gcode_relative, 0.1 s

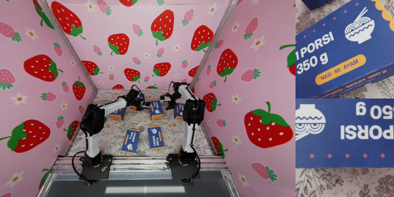R 409 -226 124, -6 48 -87, 99 13 1, 92. L 381 -51 128, 10 -75 -65, -91 20 -37, 14. Camera -73 -51 800, 64 -1 -77, -1 -100 0

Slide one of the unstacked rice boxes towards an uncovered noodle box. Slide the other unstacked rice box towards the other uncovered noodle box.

T1 G91 G1 X1.2 Y-7.0 Z1.4 A-1.5 B1.9 C-5.8 S95.3
T2 G91 G1 X0.4 Y16.9 Z6.0 A1.6 B4.1 C5.2 S56.8
